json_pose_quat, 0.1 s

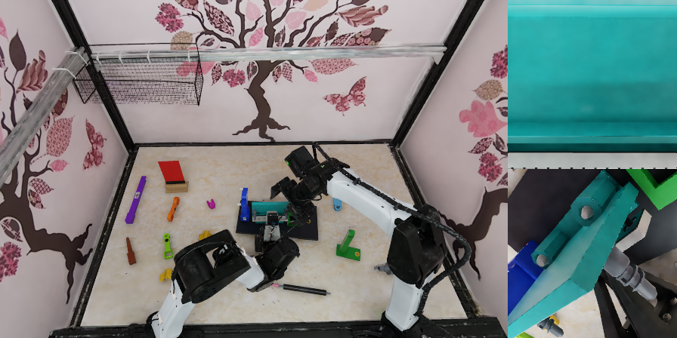R 334 -35 141, 11 41 -90, -74 -57 -35, 89. L 334 1 43, 96 -2 -28, -2 -100 0, 12. Camera -126 64 894, 64 -1 -77, -3 -100 0
{"right": {"position": [0.334, -0.035, 0.141], "rotation": [0.217, -0.886, 0.408, 0.038], "gripper": 0.089}, "left": {"position": [0.334, 0.001, 0.043], "rotation": [0.006, 0.799, -0.007, 0.601], "gripper": 0.012}}

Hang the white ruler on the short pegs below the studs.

{"right": {"rotation": [0.217, -0.886, 0.408, 0.039]}, "left": {"position": [0.338, 0.000, 0.044], "rotation": [0.009, 0.799, -0.011, 0.601], "gripper": 0.000}}
